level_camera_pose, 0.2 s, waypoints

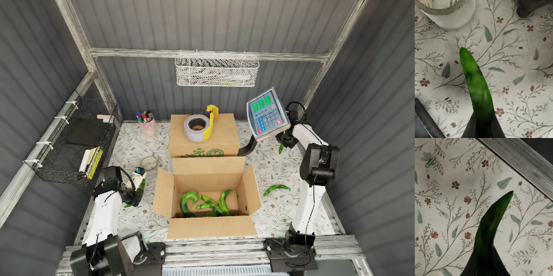R 457 811 636, 24 92 32, 68 8 -73, 13. L -283 810 328, 13 92 37, 94 0 -35, 13. Camera 897, 2 77 63, 100 -3 0
R614703409524592532568508427013 L429703332513592537594500465013

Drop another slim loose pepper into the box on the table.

R615701407521592533568510428000 L429703332514592537594500465000
